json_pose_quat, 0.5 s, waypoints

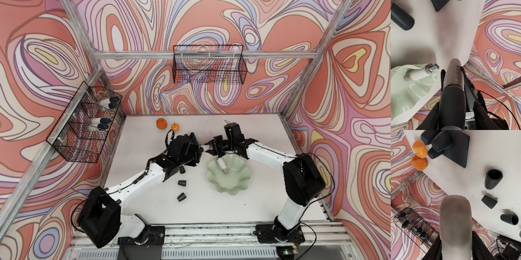R 371 7 152, 29 78 -56, -74 -19 -65, 33. L 326 43 197, 62 -56 -55, 68 4 73, 41. Camera -119 65 896, 63 0 -78, -1 -100 -1
{"right": {"position": [0.371, 0.007, 0.152], "rotation": [0.464, -0.767, 0.437, 0.073], "gripper": 0.033}, "left": {"position": [0.326, 0.043, 0.197], "rotation": [0.469, 0.689, 0.547, 0.077], "gripper": 0.041}}

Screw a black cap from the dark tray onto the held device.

{"right": {"rotation": [0.463, -0.767, 0.438, 0.072], "gripper": 0.000}, "left": {"position": [0.323, 0.049, 0.193], "rotation": [0.468, 0.691, 0.546, 0.072], "gripper": 0.040}}
